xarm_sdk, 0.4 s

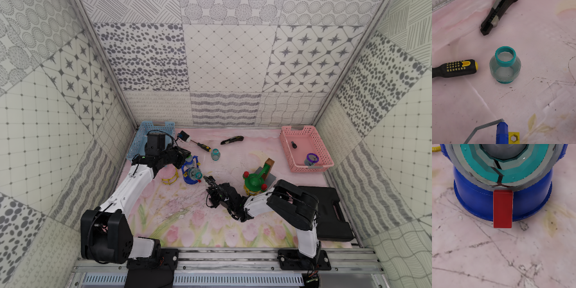R 290 88 30, 60 62 -51, 73 -68 2, 12. L 379 184 214, 59 -56 -57, -69 -72 0, 6. Camera -112 59 886, 63 0 -77, 1 -100 1
right.set_servo_cartesian([290.0, 87.7, 30.3, 177.2, -59.6, 49.3])
right.set_gripper_position(111)
left.set_servo_cartesian([378.6, 183.7, 213.7, -179.7, -54.9, -44.0])
left.set_gripper_position(52)

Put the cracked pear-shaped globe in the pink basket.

right.set_servo_cartesian([296.0, 94.8, 91.3, 179.4, -59.6, 47.2])
right.set_gripper_position(428)
left.set_servo_cartesian([378.7, 183.6, 213.5, -179.7, -54.9, -44.0])
left.set_gripper_position(0)
